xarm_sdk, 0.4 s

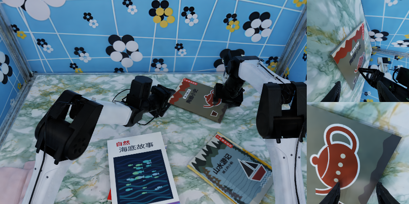R 538 -275 18, 21 4 -98, -17 -98 -8, 56. L 523 -61 70, 61 -68 -40, 28 -29 92, 59. Camera -101 12 716, 68 -1 -73, -1 -100 0
right.set_servo_cartesian([538.1, -275.2, 18.2, -175.6, -11.4, -11.0])
right.set_gripper_position(508)
left.set_servo_cartesian([522.9, -60.7, 69.8, 113.8, 1.1, 42.1])
left.set_gripper_position(534)

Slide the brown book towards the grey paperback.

right.set_servo_cartesian([535.7, -270.6, 41.3, -174.5, -11.0, -11.1])
right.set_gripper_position(544)
left.set_servo_cartesian([512.6, -68.7, 70.1, 113.8, 0.9, 45.2])
left.set_gripper_position(544)
